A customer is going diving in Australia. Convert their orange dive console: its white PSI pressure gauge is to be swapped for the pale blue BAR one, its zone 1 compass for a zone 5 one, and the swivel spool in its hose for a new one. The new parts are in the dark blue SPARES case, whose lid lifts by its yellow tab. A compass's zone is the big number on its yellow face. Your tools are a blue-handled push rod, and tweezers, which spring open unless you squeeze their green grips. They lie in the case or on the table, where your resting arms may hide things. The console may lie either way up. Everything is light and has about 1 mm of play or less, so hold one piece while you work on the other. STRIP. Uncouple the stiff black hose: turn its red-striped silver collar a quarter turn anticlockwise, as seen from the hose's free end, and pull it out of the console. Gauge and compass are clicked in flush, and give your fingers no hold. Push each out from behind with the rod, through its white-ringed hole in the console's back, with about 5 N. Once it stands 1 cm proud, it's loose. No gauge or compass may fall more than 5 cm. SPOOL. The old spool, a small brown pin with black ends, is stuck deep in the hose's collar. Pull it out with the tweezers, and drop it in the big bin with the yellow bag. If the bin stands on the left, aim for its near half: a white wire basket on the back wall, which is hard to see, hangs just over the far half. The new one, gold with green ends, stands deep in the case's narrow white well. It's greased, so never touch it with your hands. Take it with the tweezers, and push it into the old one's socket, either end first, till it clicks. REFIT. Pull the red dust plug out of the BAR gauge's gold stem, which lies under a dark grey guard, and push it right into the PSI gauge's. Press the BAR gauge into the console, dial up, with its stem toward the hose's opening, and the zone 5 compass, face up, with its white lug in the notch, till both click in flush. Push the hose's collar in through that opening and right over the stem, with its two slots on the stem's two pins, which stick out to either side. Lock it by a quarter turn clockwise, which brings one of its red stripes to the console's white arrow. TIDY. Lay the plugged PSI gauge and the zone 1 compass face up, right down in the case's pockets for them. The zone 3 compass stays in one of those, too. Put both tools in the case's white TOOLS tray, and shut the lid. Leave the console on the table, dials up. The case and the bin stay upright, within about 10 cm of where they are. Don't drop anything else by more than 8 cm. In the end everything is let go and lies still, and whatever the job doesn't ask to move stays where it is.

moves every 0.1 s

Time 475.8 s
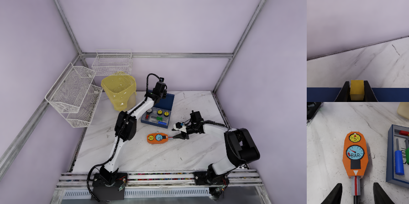C551 R542705349416554501498494600045 L523680428522554581596500474016

L488488462494499503500
L488489460494499503500
L487490458495499503500
L486491454495499503500
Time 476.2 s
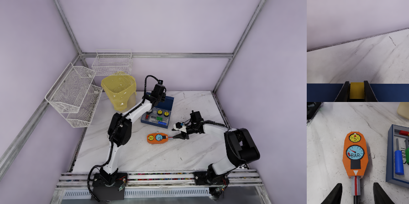C551 R542705349416554501498494600045 L520678416522558578596500473016

L485495453495499503500
L486499454496499502500
L486501454496499502500
L489499467498499502500
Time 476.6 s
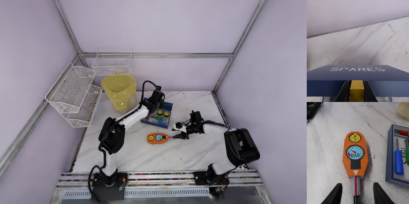C551 R542705349416554501498494600045 L516680401521563575596500473016

L490501470499499501500
L490504469499499501500
L489509463499499501500
L492502474
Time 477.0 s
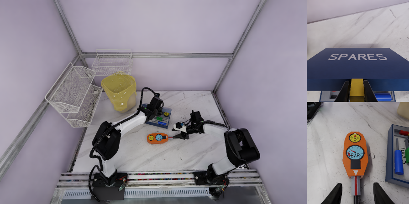C551 R542705349416554501498494600045 L513687389520569570596501473016

L494502479502498500500
L495502481503498499500
L493508476503499499500
L493513478503499500500
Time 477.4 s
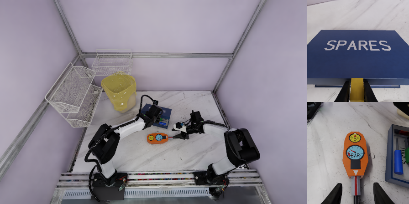C551 R542705349416554501498494600045 L510697379519572566596500473016

L495512483504498499500
L498503491505498499500
L499504494505498499500
L499505496504498500500
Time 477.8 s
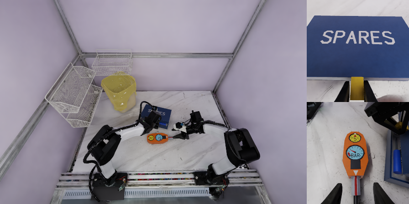C551 R542705349416554501498494600045 L509704375519572567596500473016

L499506496503499500500
L499508497
L499510497501499501500
L499511497
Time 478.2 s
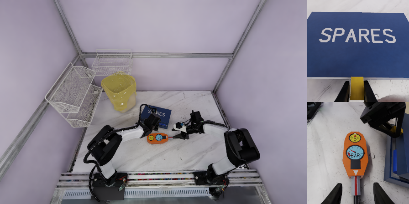C551 R542705349416554501498494600045 L508707374520571568596500473016

L500510498
L500511498498498502500
L500511498498498502500
L500511499
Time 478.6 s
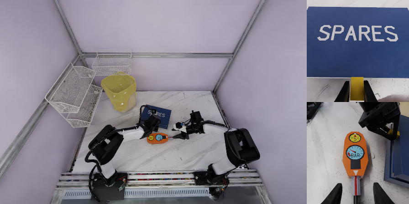C551 R542705349416554501498494600045 L508710373519572567596500473016

L500511499
L500510499
L500508500
L500505500
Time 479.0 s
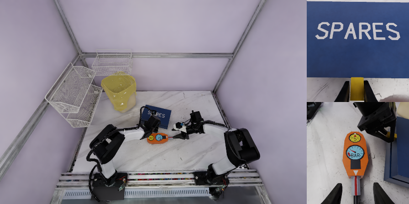C551 R542705349416554501498494600045 L508712373519572567596500473016

L500504501
L500503501
L500503501
L500502501
L500502501
hold
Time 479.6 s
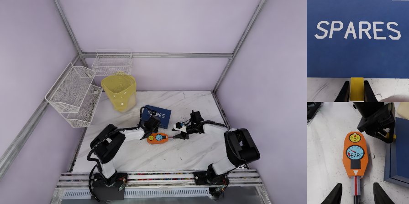C551 R542705349416554501498494600045 L508713373519572567596500473016

hold
hold
L500497501
L500497502
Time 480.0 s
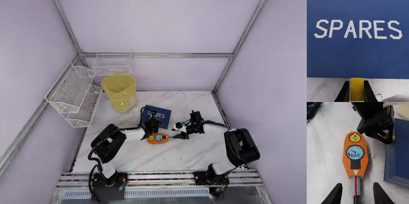C551 R542705349416554501498494600045 L508714372518573566597500474016

L500496502
L500496502
L500497502500500500527
L500497502501500500527
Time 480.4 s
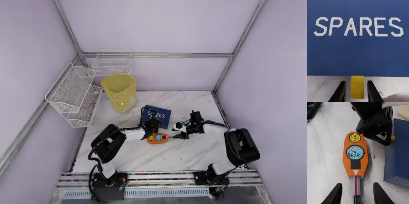C551 R542705349416554501498494600045 L508715371516574565596502474034

L501495504502500499515
L503491507504500497500
L504491508504500497500
L504491507504500497500
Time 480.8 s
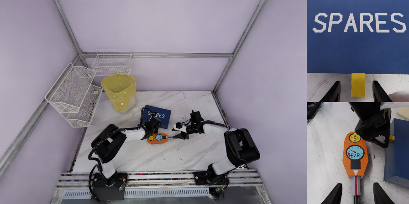C551 R542705349416554501498494600045 L508715371516575564596502474042

L504491506503500497500
L503493505503500498500
L500484496
L498475487
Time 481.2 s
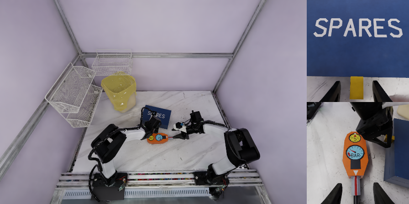C551 R542705349416554501498494600045 L508714372517573566596501474042

L494467479
L491463473
L488469469
L484477467496498503500
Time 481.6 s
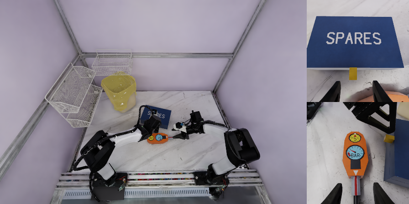C551 R542705349416554501498494600045 L509700366521569569596499472042

L484491474495498504500
L486500483495498504500
L488506490495498503500
L491507492496499503500
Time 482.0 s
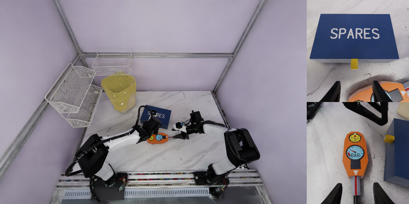C551 R542705349416554501498494600045 L507697362519571568596500473042

L493505494497499502500
L494504494497499502500
L494503495
L496501496
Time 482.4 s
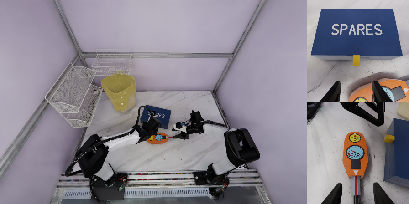C551 R542705349416554501498494600045 L506699361517573566596501473042

L497500498
hold
hold
hold
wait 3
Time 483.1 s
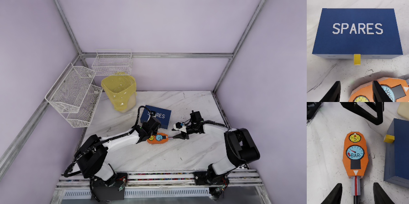C551 R542705349416554501498494600045 L505698361517573566596501474042

hold
hold
hold
hold
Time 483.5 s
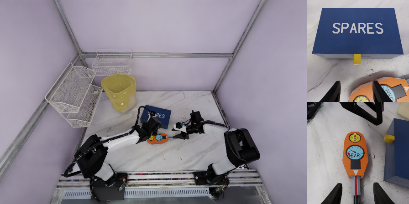C551 R542705349416554501498494600045 L505699361517573566596501474042

hold
hold
hold
hold
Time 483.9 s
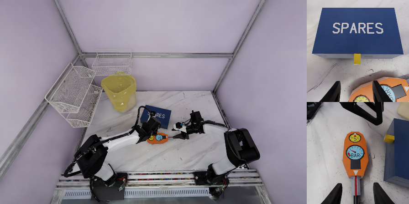C551 R542705349416554501498494600045 L505699361517573566596501474042

done
